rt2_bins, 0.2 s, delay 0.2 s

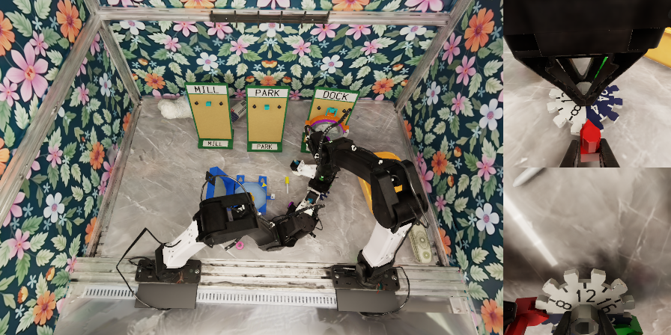R 290 -182 52, 0 -2 -100, 88 -48 1, 21. L 235 -154 46, 80 -51 -32, -54 -84 -1, 15. Camera -187 37 990, 51 2 -86, 3 -100 0

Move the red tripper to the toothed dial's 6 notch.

0 124 129 127 130 131 134 227 131 128 129 127 127 130 221
